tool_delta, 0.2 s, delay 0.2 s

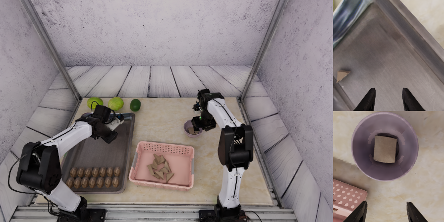R 169 765 551, -7 100 7, 97 5 25, 54. L -305 787 539, 5 91 41, 76 23 -60, 35. Camera 887, -1 74 67, 100 2 0

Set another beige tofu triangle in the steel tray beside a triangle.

R407525440511543462501 L519622452472494557499
